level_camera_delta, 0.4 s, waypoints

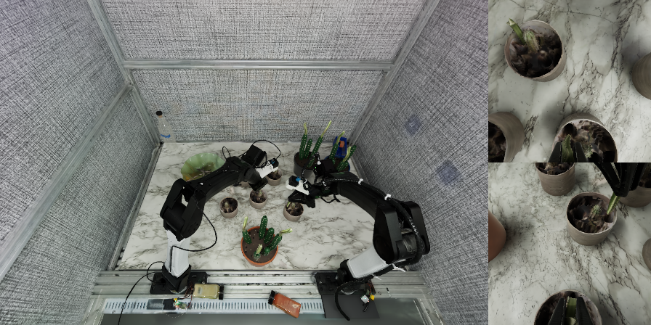R 204 755 428, -72 69 8, 15 4 99, 9. L 82 751 506, 43 85 29, 50 4 -87, 10. Camera 876, 0 77 64, 100 -1 0

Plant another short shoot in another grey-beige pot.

R501504503501500500497 L501504501501500500496
